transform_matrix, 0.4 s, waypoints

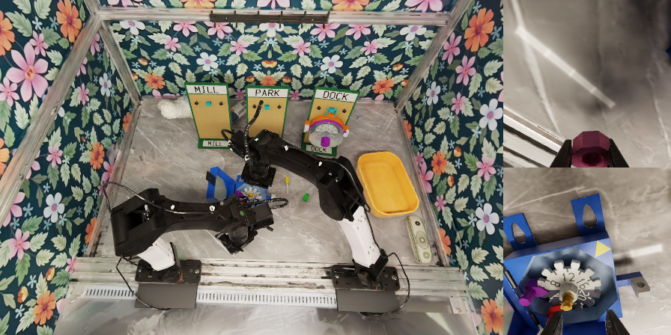R 276 33 87, 0 1 -100, -25 -97 -1, 35. L 87 89 39, -1 0 -100, 66 -75 -1, 25. Camera -187 37 990, 51 2 -86, 3 -100 0
right matrix: 0.967 -0.253 -0.001 0.276 -0.253 -0.967 0.007 0.033 -0.003 -0.007 -1.000 0.087; gripper: 0.035
left matrix: 0.751 0.661 -0.007 0.087 0.661 -0.751 0.004 0.089 -0.003 -0.008 -1.000 0.039; gripper: 0.025

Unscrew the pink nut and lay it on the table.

right matrix: 0.953 -0.304 -0.014 0.270 -0.304 -0.953 -0.016 0.053 -0.008 0.019 -1.000 0.079
left matrix: 0.744 0.668 -0.020 0.087 0.668 -0.744 -0.002 0.087 -0.016 -0.012 -1.000 0.025; gripper: 0.020
